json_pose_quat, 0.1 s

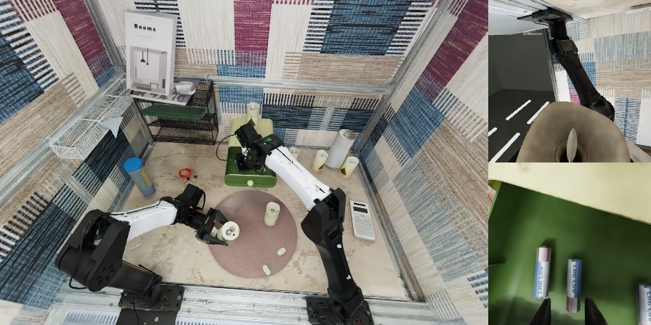R 439 26 194, 46 22 -86, 33 -94 -7, 30. L 163 65 164, -32 -94 -7, 93 -33 13, 52. Camera -99 6 817, 66 3 -75, 7 -100 1
{"right": {"position": [0.439, 0.026, 0.194], "rotation": [0.077, -0.952, -0.151, -0.256], "gripper": 0.030}, "left": {"position": [0.163, 0.065, 0.164], "rotation": [0.433, 0.622, 0.385, -0.526], "gripper": 0.052}}

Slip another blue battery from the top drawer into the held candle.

{"right": {"position": [0.448, 0.025, 0.171], "rotation": [0.073, -0.953, -0.144, -0.258]}, "left": {"gripper": 0.011}}
